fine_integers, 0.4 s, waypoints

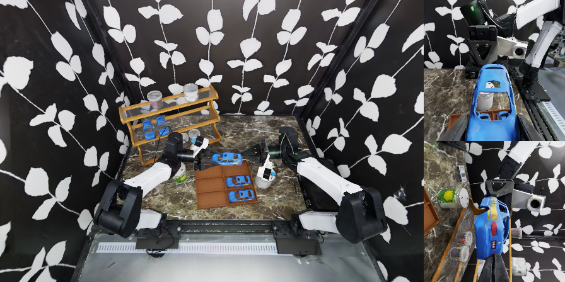R 239 -64 266, -2 99 -13, 7 13 99, 2. L 227 52 252, -8 -100 -5, -99 8 7, 50. Camera -158 75 873, 61 0 -79, 1 -100 1
23933,-6386,26594,-614,-23170,-20273,245,22691,5220,25199,12237,-12357,10759,4972

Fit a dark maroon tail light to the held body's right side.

23611,-6828,25928,-449,-23099,-20110,2444,22572,5008,25183,12213,-12352,10740,696
